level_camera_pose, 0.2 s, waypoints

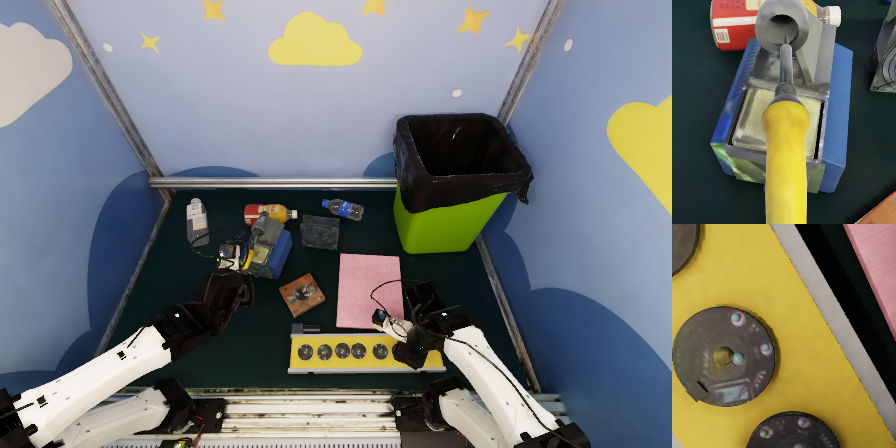R 178 812 261, -23 97 11, 49 1 87, 53. L -229 690 402, 5 50 86, 100 0 -6, 14. Camera 879, 1 77 64, 100 -1 0
R545703315477597511549501587053 L443673351505550586600500494014

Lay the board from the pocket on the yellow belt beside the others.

R544695316477597512549500587054 L443673351505550586600500494000
